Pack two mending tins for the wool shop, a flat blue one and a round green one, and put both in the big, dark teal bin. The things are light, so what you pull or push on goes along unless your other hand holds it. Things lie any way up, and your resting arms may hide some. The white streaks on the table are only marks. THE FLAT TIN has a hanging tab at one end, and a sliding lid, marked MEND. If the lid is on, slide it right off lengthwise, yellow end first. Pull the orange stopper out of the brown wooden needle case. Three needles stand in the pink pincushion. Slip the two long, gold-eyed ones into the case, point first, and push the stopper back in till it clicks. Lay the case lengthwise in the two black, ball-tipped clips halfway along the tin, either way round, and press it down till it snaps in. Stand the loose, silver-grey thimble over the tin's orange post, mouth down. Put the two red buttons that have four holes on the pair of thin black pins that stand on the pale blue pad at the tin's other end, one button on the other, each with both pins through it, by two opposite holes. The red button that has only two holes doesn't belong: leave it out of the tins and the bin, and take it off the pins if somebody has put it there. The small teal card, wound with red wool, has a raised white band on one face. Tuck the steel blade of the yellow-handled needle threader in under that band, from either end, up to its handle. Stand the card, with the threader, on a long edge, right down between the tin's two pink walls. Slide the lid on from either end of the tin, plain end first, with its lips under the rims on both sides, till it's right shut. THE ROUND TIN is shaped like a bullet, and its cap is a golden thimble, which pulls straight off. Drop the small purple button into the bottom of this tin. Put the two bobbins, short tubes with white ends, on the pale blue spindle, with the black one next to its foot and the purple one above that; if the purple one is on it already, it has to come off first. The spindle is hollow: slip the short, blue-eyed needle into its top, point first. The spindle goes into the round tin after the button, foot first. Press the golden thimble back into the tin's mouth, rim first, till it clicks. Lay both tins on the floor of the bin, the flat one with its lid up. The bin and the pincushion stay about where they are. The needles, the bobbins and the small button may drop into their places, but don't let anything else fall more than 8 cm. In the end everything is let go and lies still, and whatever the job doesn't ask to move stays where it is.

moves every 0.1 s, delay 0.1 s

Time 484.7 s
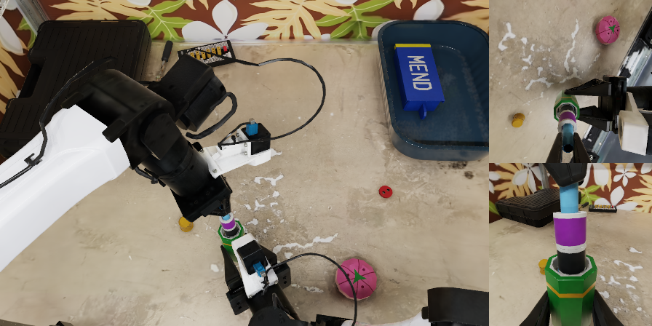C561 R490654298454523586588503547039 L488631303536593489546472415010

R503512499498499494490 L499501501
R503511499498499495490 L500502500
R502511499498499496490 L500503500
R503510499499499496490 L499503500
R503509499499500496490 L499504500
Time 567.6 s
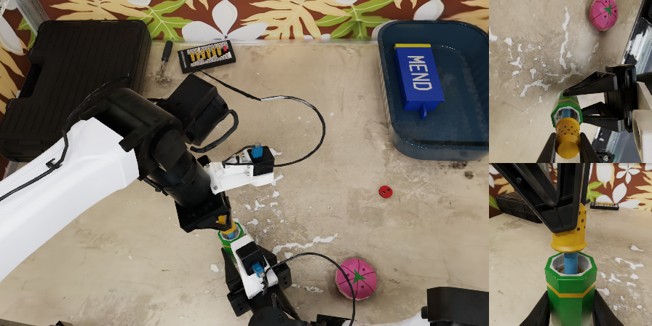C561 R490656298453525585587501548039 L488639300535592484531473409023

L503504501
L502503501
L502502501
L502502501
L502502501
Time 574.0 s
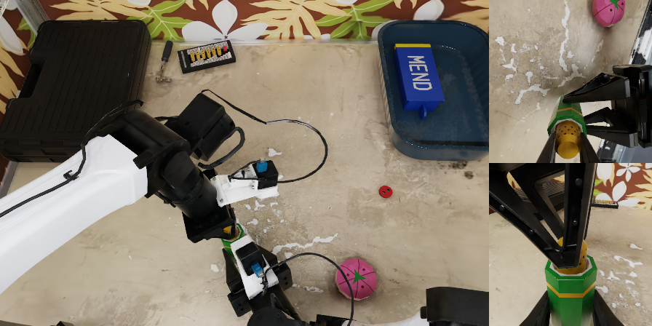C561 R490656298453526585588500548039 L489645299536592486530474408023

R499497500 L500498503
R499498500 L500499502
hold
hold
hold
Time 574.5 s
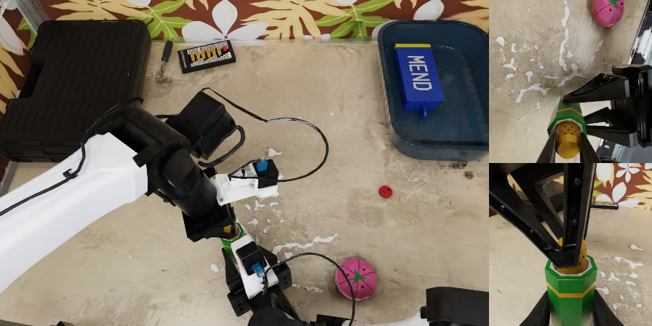C561 R490656298453525585588501548039 L489644300535592485529474408023

L500500501501500500519
L500500501501500500519
L500500500500500500513
R501503500
R501503500
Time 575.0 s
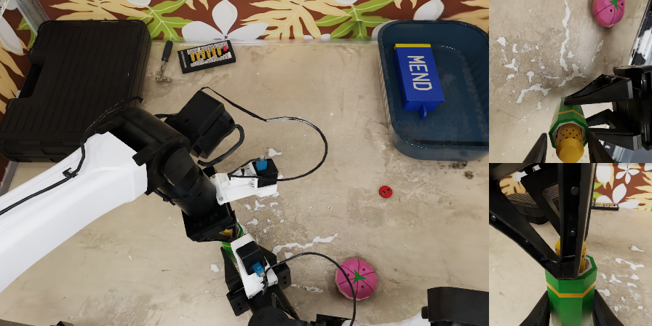C561 R490655298453524585588502548039 L489644300536592486529474408040

R501503499
R501503499
R501503500
R501503500 L499492502
R501503500 L498483504
R501503499 L497473506
R502504500 L494468507
R509493504499500497490 L481471504502494501500
R516482509499499496490 L469476500502488502500
R524474513497496492490 L462482497503485503500
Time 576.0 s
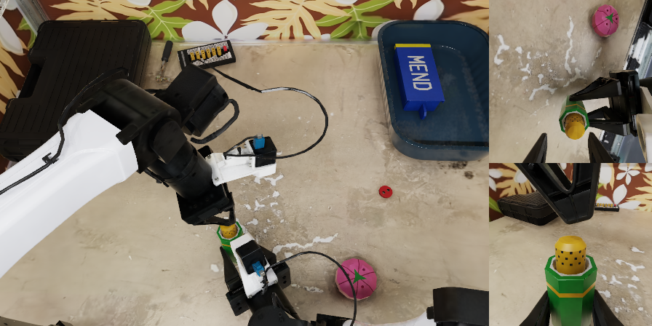C561 R491648300452522585587506549039 L485634304537592491534477409040

R530479515496494487490 L461482495505483502500
R531491513494492481490 L464486495505484503500
R533508512493489476490 L465490496504484503500
R536520512491487473490 L465492497504483503500
R537523513490486472490 L465492497504483503500
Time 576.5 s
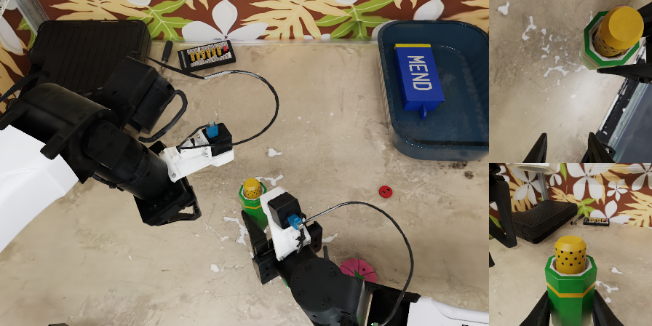C561 R502633309450527582586503551039 L473629304536593502549483414040

R536525511490484473490 L469492497504486503500
R534525510489483474490 L473493497503489502500
R531521510489482476490 L476495497502490502500
R530516510489482478490 L483498496501493502500
R529513510489481480490 L490498496501496501500
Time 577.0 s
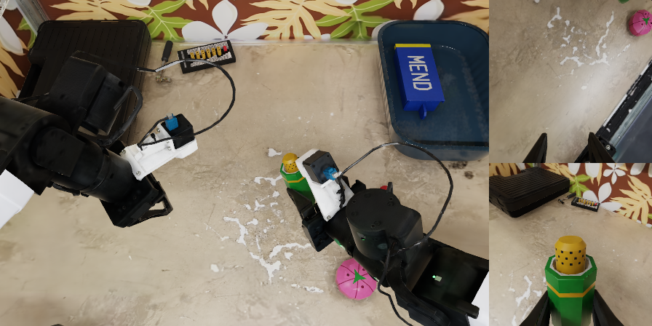C561 R520635319452547574580489559039 L464626305534593511560487421040

R529513509489481481490 L494499496
R530514508489481482490 L495500496
R529515507488480482490 L496500496
R529518507487481482490 L496500496
R529520507486481482490 L497499498
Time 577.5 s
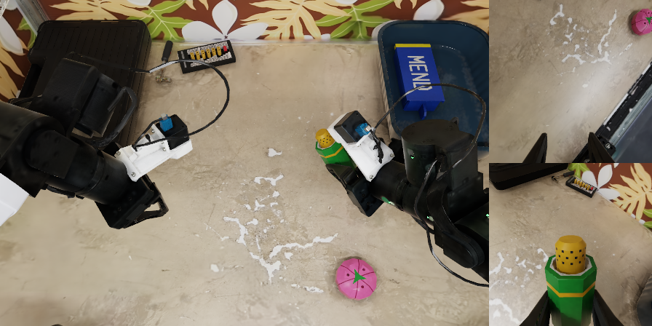C561 R536633329454562563570481569039 L463626304534593511561487422040

R530520506486481483490 L497499499
R530519505486481484490
R531518505486481485490
R531518505485481485490
R531518505485482486490
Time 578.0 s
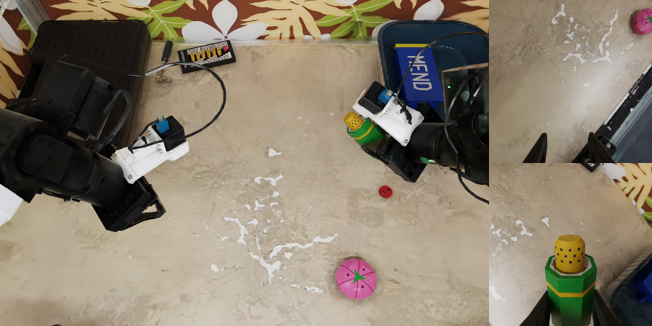C561 R551634338460576551556477579039 L463626304533594512561488422040

R531519504484482486490
R532519503484482486490
R532519502483483487490
R533519502483484487490
R534520501482484487490
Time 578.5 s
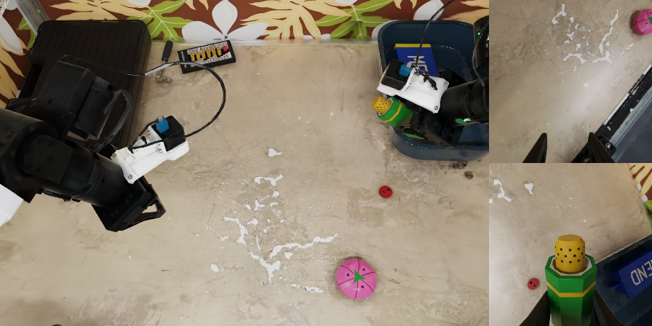C561 R567634349469588537539476589039 L463626304533594512562488422040

R535521501482485487490
R536522500481485486490
R537523499481486486490
R537523498480486486490
R537526498480487486490
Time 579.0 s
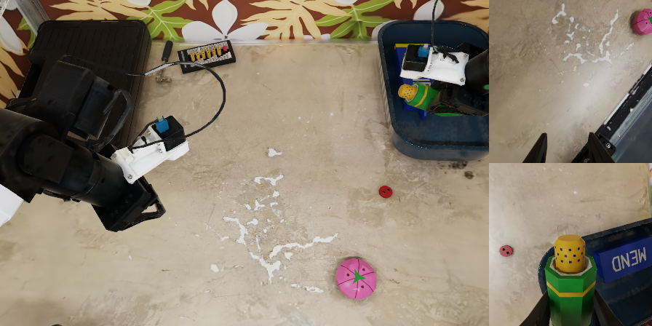C561 R583635359481595527524478595039 L463626304533594512562488422040

R538529497479487486490
R537531495478487487490
R533538493478488488490
R529544490479489490490
R523547485480491492490
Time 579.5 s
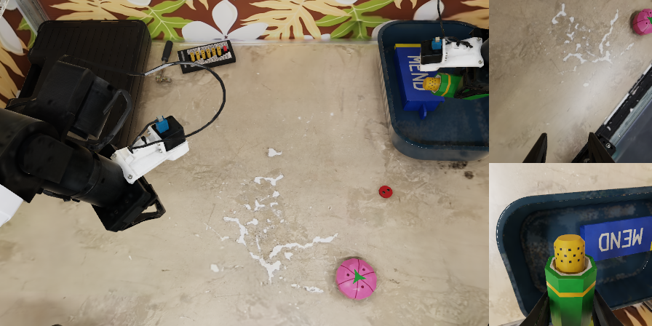C561 R596641367494598518512483598039 L463626304533594512562488422040

R516539483482493495490
R508536483485494497490
R503533483487495499490
R500535482488496500490
R499535483488497500490
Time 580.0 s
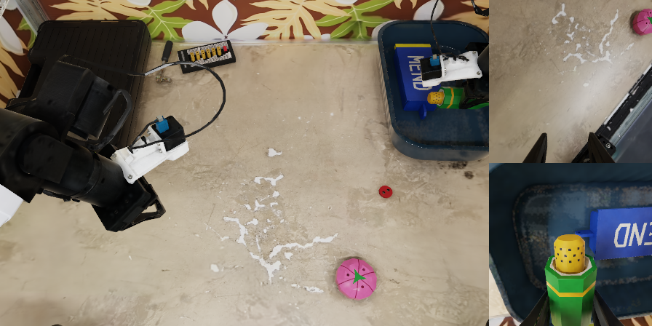C561 R600651367499599510506490599039 L463626304533594512562488422040

R499530484490498500490
R499523486492498501490
R498523485491498501490
R498519485492498501490
R498519485492498501490
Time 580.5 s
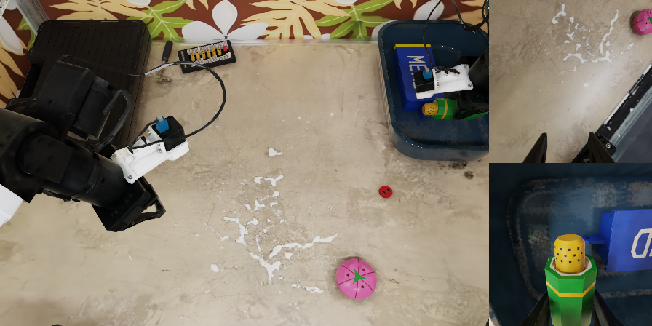C561 R600657367499600509506491599039 L463626304533594512562488422040

R498519483491498501490
R498514483491498501490
R498511483491498501490
R498511482491498501490
R498511482491498501490
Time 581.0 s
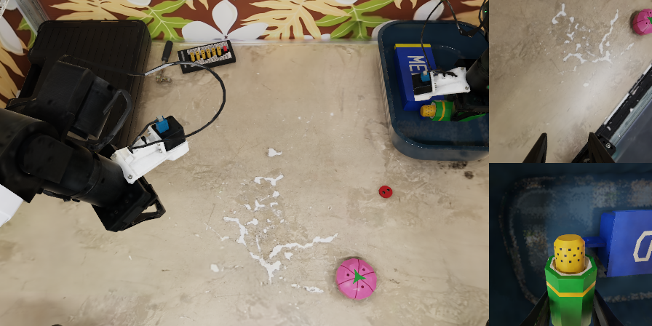C561 R600659367499600509506491599039 L463626304533594512562488422040

R498511482491498501490
R498510483491498501490
R498507485493498501490
R498506489494499501490
R499505493496500501490
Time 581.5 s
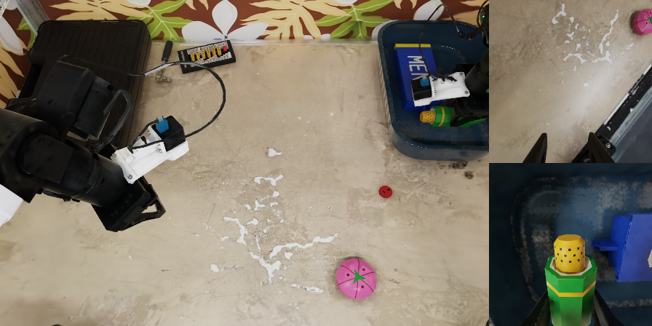C561 R600661363498600503504497600039 L463626304533594512562488422040

R500503497
R500503500
R500502501
R500502501
R500502501
R500502501
R500502501
R500502501
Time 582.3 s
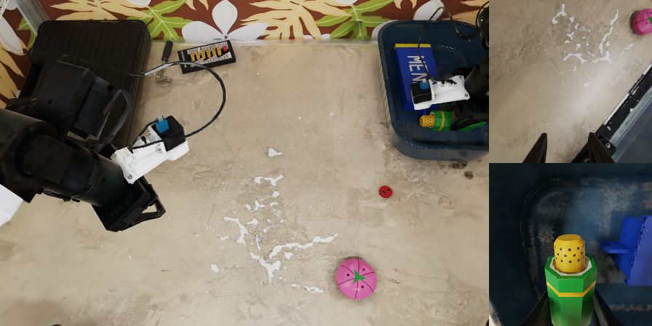C561 R600661362498600501504499600039 L463626304533594512562488422040

hold
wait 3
R498507503
R497512504
R496514504500499500490
R496517503
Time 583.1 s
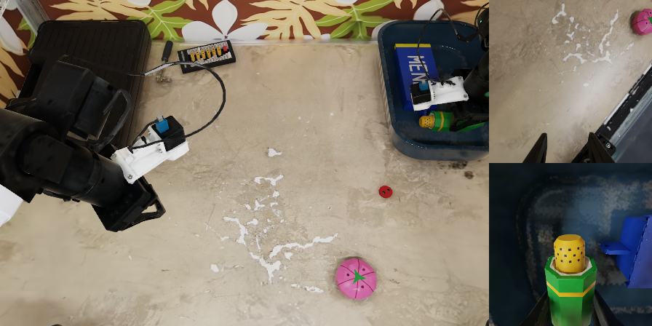C561 R600663363498600501504499600039 L463626304533594512562488422040

R496516503
R497514503
R497513504
R497510503
R497511502
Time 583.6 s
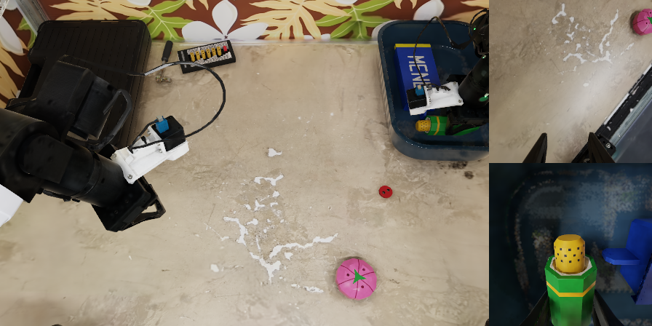C561 R600667364498600501504499600039 L463626304533594512562488422040

R497511501
R497511501
R497508501
R497506501
R497504501
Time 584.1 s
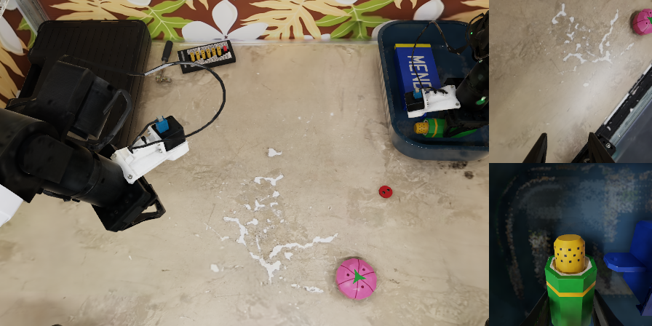C561 R600669364498600501504499600039 L463626304533594512562488422040

R497504500
R497504500500500500514
R497503500500500500512
R497502500500500500509
R498501500
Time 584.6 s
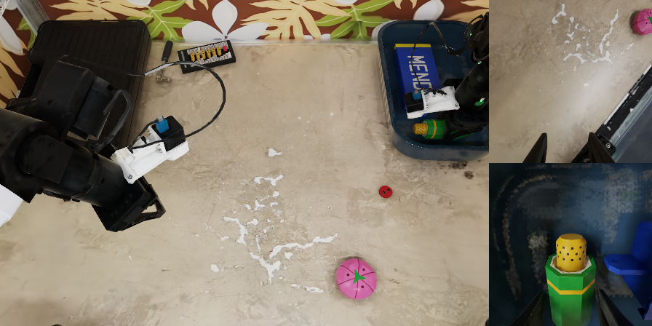C561 R600670364498600501504499600050 L463626304533594512562488422040

R498501500
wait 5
R500490500502500500500
R500481500505500499500
R500470500506500499500
R501457501508500499500
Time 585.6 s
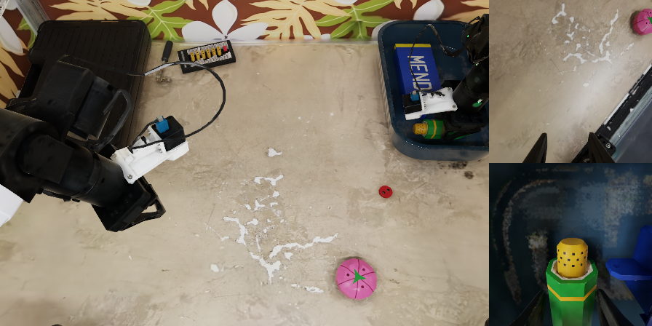C561 R599671363498600500504500600050 L463626304533594512562488422040

R501441504510500499500
R501432502510500499500
R502425490509500499500
R503422476507500499500
R503437461504500499500
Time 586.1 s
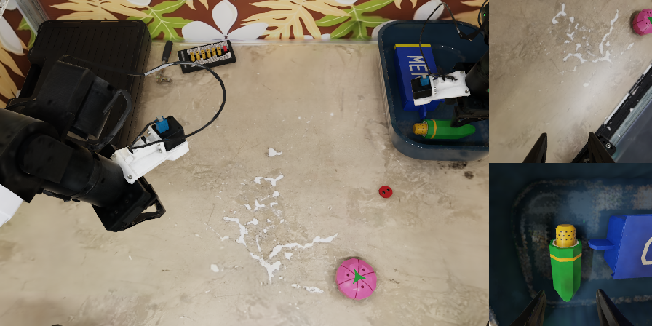C561 R599651362499599510504490599050 L463626304533594512562488422040

R503455453501500499500
R503474447
R505485464
R505489469500500500500
R505489473501499500500
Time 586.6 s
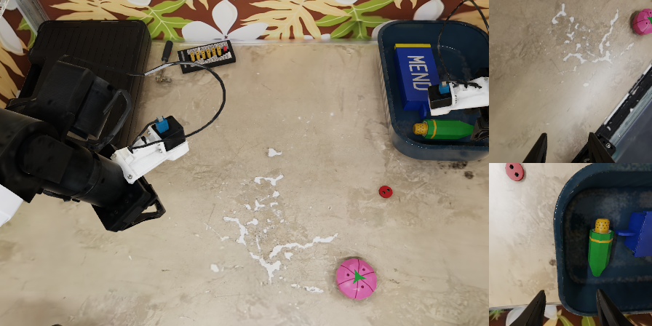C561 R598644347499600506505494600050 L463626304533594512562488422040

R505490469
R504487473502499499500
R504486481504499499500
R504490487503499499500
R504495489502499500500
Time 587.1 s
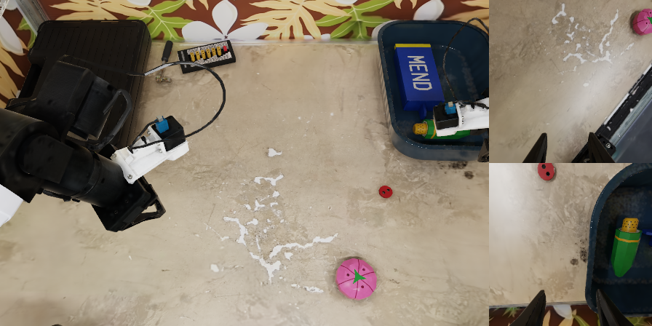C561 R598645336498600502505498600050 L463626304533594512562488422040

R505496491
R504495491502499500500
R504493493502499499500
R503492493
R503494492502499500500
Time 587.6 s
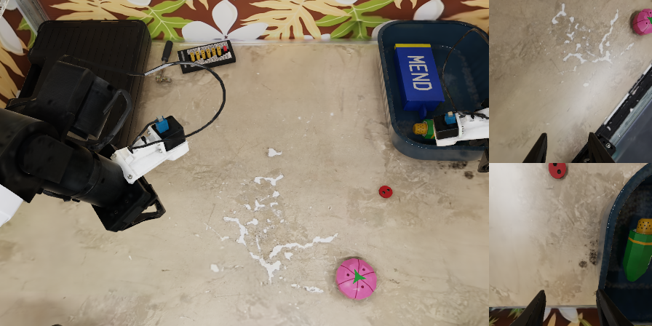C561 R598648333498600499506501600050 L463626304533594512562488422040

R503493493
R504490496503499499500
R504489498504499499500
R504488499504499499500
R504488499504499499500
R504488499504499499500
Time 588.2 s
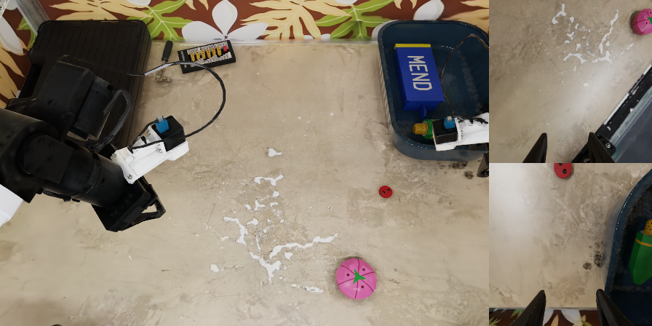C561 R598648332498600498505502600050 L463626304533594512562488422040

R503490499504499499500
R502494499
hold
R501502500
R501502500
